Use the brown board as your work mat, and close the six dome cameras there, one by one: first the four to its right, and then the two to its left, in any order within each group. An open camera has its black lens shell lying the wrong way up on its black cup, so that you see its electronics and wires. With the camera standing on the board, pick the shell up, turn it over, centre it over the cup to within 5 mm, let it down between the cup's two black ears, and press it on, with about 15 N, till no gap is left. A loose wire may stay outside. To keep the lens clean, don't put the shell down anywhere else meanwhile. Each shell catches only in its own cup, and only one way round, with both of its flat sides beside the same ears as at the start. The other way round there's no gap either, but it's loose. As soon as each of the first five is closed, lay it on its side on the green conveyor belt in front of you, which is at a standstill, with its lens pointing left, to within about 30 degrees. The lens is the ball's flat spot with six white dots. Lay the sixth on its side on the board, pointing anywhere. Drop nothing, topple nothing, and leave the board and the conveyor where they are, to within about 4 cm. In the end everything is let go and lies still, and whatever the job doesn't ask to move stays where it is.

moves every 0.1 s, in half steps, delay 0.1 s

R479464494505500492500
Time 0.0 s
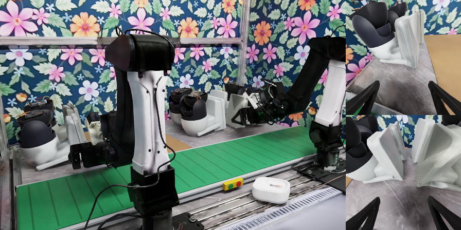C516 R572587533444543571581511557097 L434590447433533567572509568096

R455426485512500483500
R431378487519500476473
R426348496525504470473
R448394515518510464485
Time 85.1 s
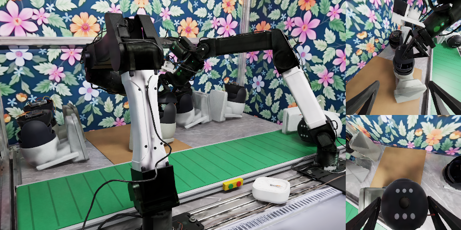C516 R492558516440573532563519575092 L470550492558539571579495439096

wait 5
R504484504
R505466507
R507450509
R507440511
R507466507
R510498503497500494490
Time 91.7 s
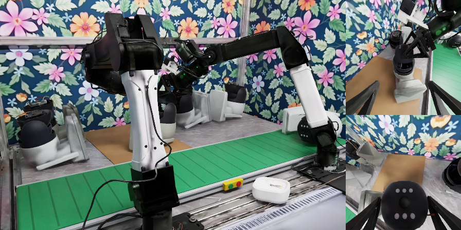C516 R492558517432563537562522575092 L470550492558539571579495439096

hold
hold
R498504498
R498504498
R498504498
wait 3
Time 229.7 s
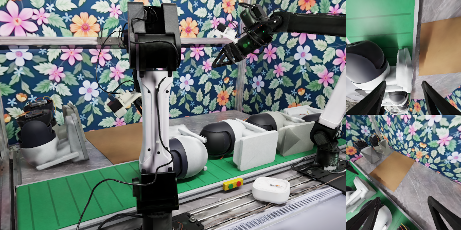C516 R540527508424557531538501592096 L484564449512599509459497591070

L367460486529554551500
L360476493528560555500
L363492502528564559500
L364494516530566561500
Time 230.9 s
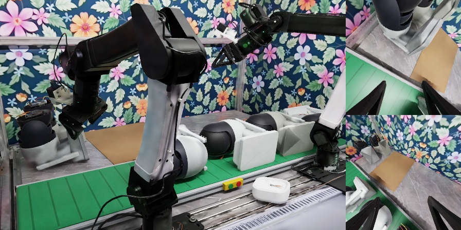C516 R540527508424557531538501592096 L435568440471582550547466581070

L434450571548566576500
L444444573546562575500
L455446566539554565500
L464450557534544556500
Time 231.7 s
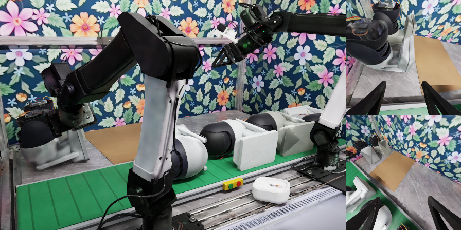C516 R540527508424557531538501592096 L426569448471556578585477547070

L482466520514508518500
L482466520514506516500
L482468518512504515500
L486470515511502513500
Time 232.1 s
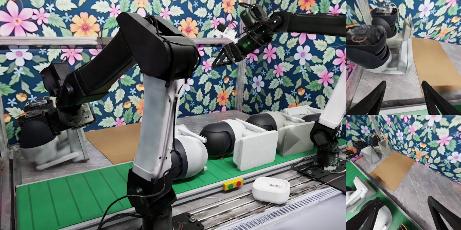C516 R540527508424557531538501592096 L425567449472553580587479544070

L489474511509502511500
L491480507507500507500
L494488503
L496494502
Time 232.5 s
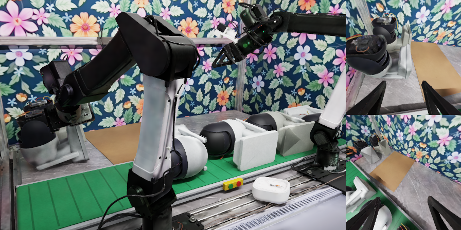C516 R540527508424557531538501592096 L424564451471548583588481543070

hold
hold
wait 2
L494514517498502498500
L490526537498504498500
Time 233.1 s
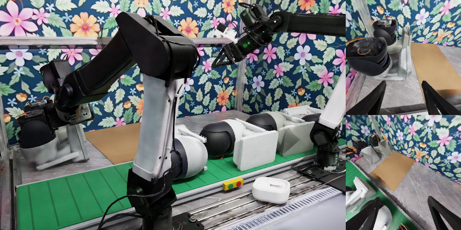C516 R540527508424557531538501592096 L423564451470547583589481542070

L484534559
L480526572
L474514578505500507500
L468508575505498509500
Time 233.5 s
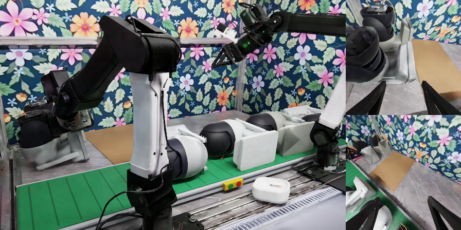C516 R540527508424557531538501592096 L422573459475551582589478540070

L469504563505496509500
L474502554505496509500
L482494534505496509500
L488488521503496506500
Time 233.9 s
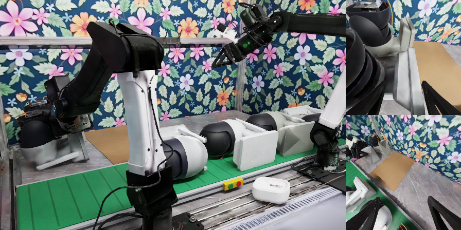C516 R540527508424557531538501592096 L418577468475550583589479540070

L491484513503496506500
L493484511503496506500
L495486512502498504500
L497488510
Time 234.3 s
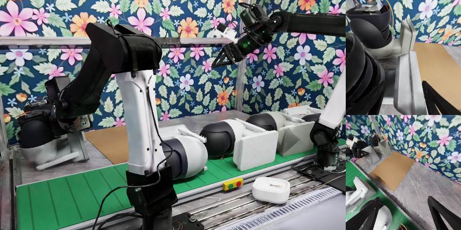C516 R540527508424557531538501592096 L417576469473549583589480540070

L497492508
hold
hold
hold
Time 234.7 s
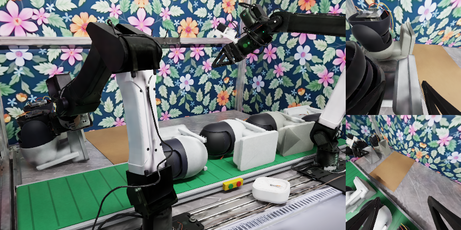C516 R540527508424557531538501592096 L417575470472548583589481541070

hold
hold
L502502500500500500460
L502500500500500500460
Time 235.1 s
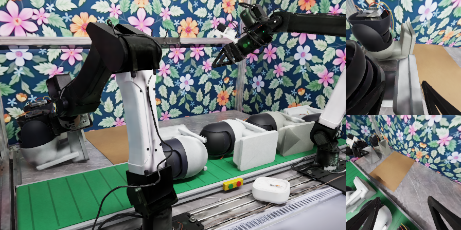C516 R540527508424557531538501592096 L417575470472548583589481541052

L502500500500500500460
L498500498500500500461
L498500498500498500461
L498500498500500500461
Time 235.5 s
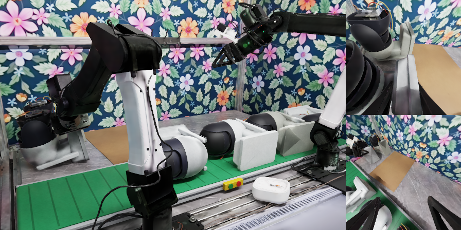C516 R540527508424557531538501592096 L417575470472548583589481540040

L494476503505500509490
L489450509508500515490
L489428509507500525490
L487406511505500533490
L489384509502500542490
L489362505498500554490
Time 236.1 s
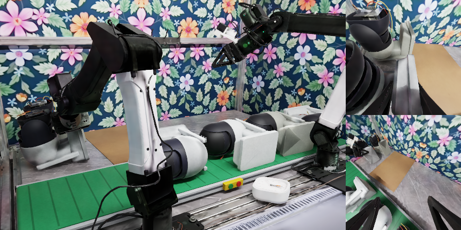C516 R540527508424557531538501592096 L417575470472550582589483541040

L517340514504508553490
L541320529513518548490
L587320551520526540490
L620334563522530535490
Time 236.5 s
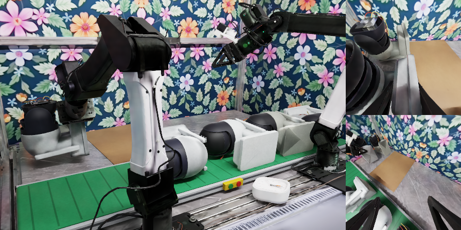C516 R540527508424557531538501592096 L422567471470554579592494540040

L644356568523528529490
L650372568524526523490
L644380568526520519490
L636382567528514517490
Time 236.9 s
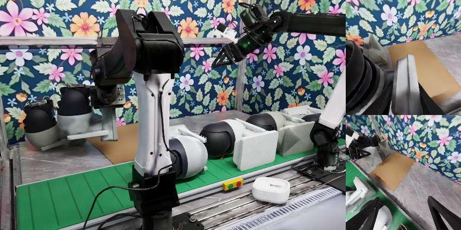C516 R540527508424557531538501592096 L449560482484554583598497521040

L632382568530512517490
L629380572535510516490
L623392575535510514490
L614412578533510510490
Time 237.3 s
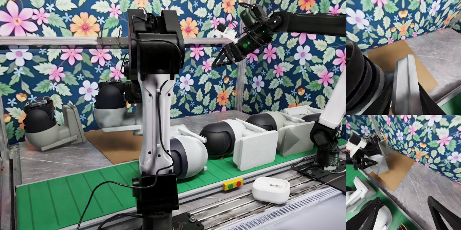C516 R540527508424557531538501592096 L476557491494554584600498508040

L581446567530508505490
L554462556530506501490
L520470540527500489490
L497476530526496479490
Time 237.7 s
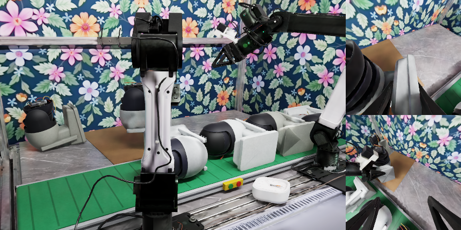C516 R540527508424557531538501592096 L493563497502557582600496500040

L494478521525496474490
L492484515521498474490
L494468517524500482490
L498448522527502491490
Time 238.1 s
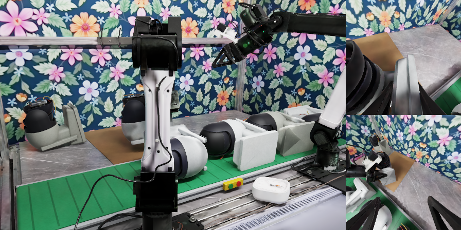C516 R540527508424557531538501592096 L493570497506559580599484504040

L497432526532502499490
L495426528532502501490
L495428528532502503490
L493432525530502503490
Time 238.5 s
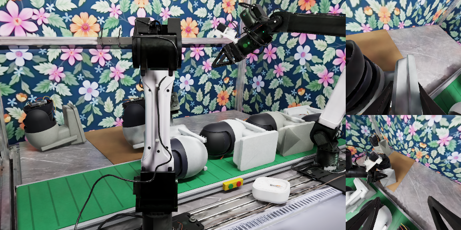C516 R540527508424557531538501592096 L494571497508559580598480505040

L493434523530502505490
L494440519526502505490
L496466516522502504490
L499494510518502504490
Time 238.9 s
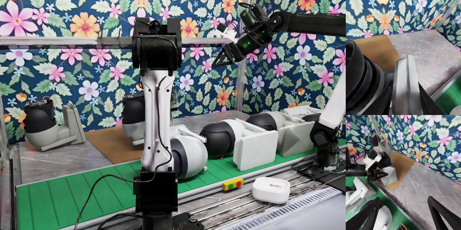C516 R540527508424557531538501592096 L493568499508554584598480503040

L501522506512502503490
L502540504508500503490
L501538508506500503490
L501538512
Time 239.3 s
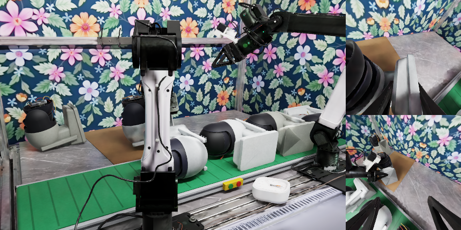C516 R540527508424557531538501592096 L493571499508550586598480502040

L501526512
L501516510
L501508508504500502531
L501506508504500502531
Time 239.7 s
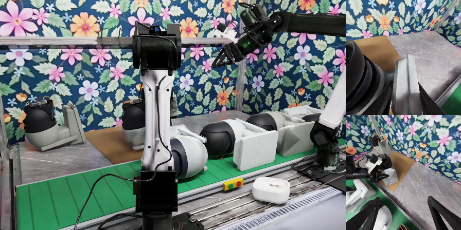C516 R540527508424557531538501592096 L493573499508549587598480502041

L501512506502500500527
L501536494488500499500
L501550488482498496500
L501552486480498496500
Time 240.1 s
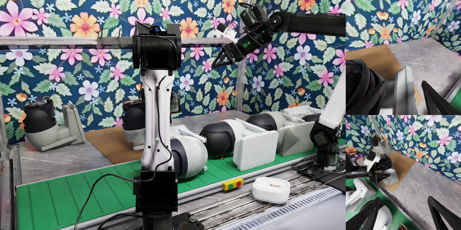C516 R540527508424557531538501592096 L493568502508540591598483499069

L501550486480498496500
L501548486482500496500
L503536490486500497500
L503522492490500497500
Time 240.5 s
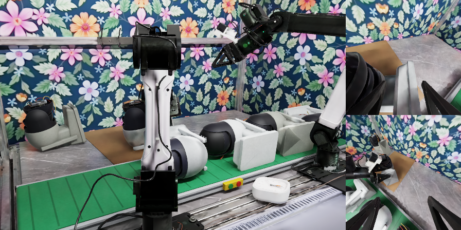C516 R540527508424557531538501592096 L493572501508545589598482500069

L503512494
L502504498
hold
hold
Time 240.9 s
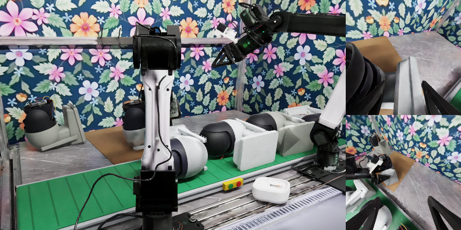C516 R540527508424557531538501592096 L493574500508548587598481502069

hold
R466512496500488500500 L499484476
R433526491500476502500 L495472449
R387546488500464504500 L493452419
R357556481501458506500 L488426408506500501500
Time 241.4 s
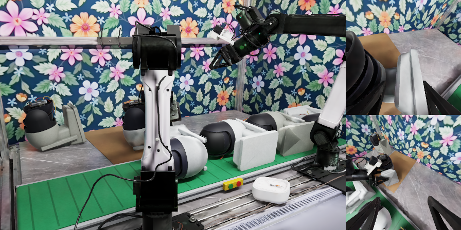C516 R535530509423558527535502594096 L493576495508551586598481502069

R342554475503456508500 L474404401508498505500
R338544475505458513500 L465404394501496506500
R340538477506460517500 L443402393493492511500
R342540475506462517500 L427402396484490514500
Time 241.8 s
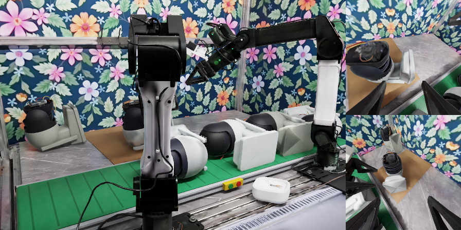C516 R512544507420559510515504599096 L488560481504547588598482505069

R354540474504464517500 L412400404480488516527
R364540472504466515500 L409386412480488518527
R394528473503472512500 L419392415480488518514
R420518473503476510500 L431402414478490518500
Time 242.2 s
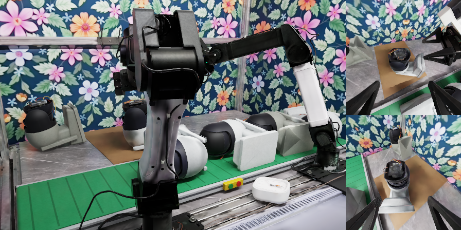C516 R489554505417556498500503600096 L472542468491551586598490517096

R454502477501484508500 L452430424480494514500
R476494481501488506500 L467448436483498510500
R490494483502492504500 L491474457487502507500
R492496483500492502500 L503484474493504505500
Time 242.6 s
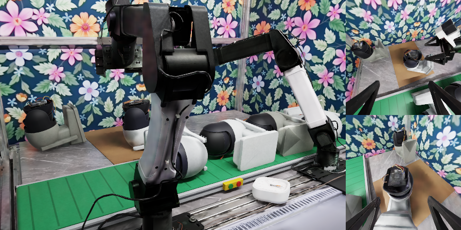C516 R482555504415553494494502600096 L462530458481556580597497525096

R492500483500492502500 L507488487498506504500
R494500483500494502500 L505484490502504504500
R494504485 L505480494504504504500
R495506487 L505478494506504505500
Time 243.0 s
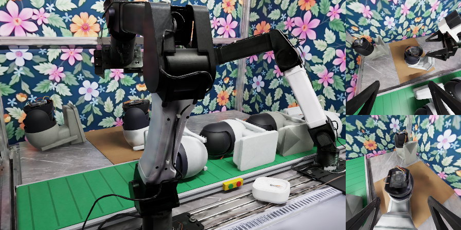C516 R482554503415552493492502600096 L462531456482560578597498524096

R499506494 L502476496506504503500
R500508500 L502478496506502503500
R502508502 L500482498
R502508502 L502494498
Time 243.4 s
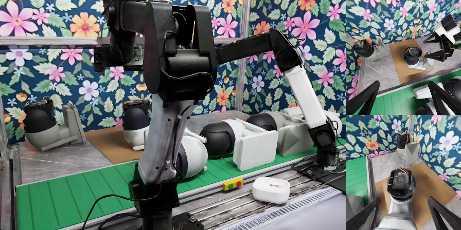C516 R481554502415551491491501600096 L462529456482558579597499523096

R502506502 L500500500
R504506502
R504506502
R504504502
R504506500
R502504500
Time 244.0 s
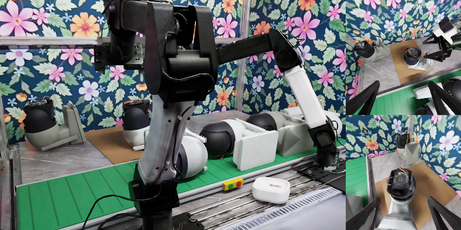C516 R481555502415551491491501600096 L462528456482558580597499522096

R502504500
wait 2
R481512494
R461526486
R449534485
